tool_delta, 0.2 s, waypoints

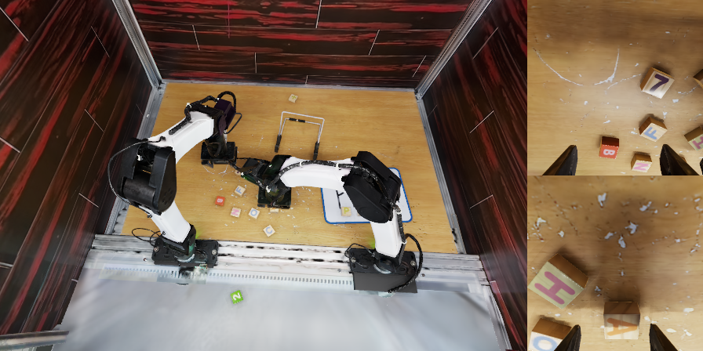R 30 858 338, -1 100 1, 100 1 -7, 55. L -142 791 457, 1 100 1, 100 -1 0, 62. Camera 889, 0 89 46, 100 0 0

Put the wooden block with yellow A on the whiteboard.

R499505513499499502501 L500500500500500500501
